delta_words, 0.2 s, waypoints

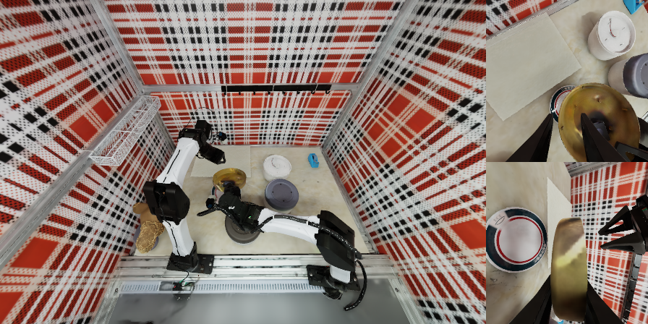R -68 619 350, -28 39 88, -3 -92 39, 35. L -119 571 488, 39 88 27, 80 -17 -58, 41. Camera 796, 0 77 64, 100 1 0

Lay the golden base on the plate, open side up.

R right 3 up 6 away 3 tipaway 5 cw 3 close 35 L left 15 down 21 near 6 tipnear 3 ccw 3 tipleft 4 close 1
